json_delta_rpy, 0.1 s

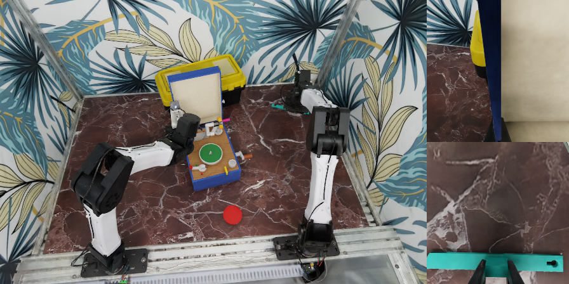R 576 -411 24, 47 -17 -87, -37 -93 -2, 23. L 459 92 131, 90 17 -40, 19 -98 0, 4. Camera -139 -7 882, 55 -3 -84, -8 -100 -1

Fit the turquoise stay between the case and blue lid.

{"right": {"grip": 0.00}, "left": {"grip": 0.00}}
